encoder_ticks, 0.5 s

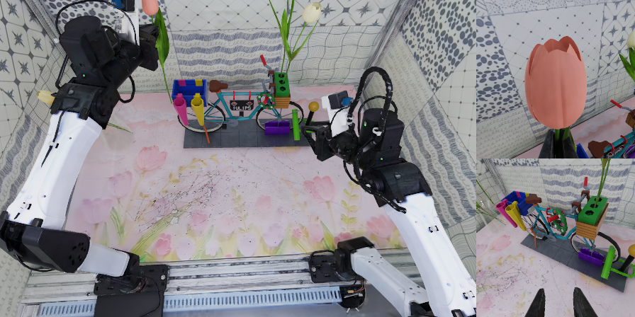R joints 9 48 54 -30 -21 1, 283 -193 318, 77 51 -38, 48 -86 -16, 22. L joints -16 85 98 -16 7 8, 451 165 486, 92 -39 -8, -40 -91 -10, 2. Camera -117 2 858, 51 -2 -86, -5 -100 -1
2145,2590,2667,1711,1808,2059,22,1861,3013,3159,1870,2130,2133,2

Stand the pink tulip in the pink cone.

2145,2590,2667,1711,1808,2059,22,1854,2996,3130,1917,2169,2139,0
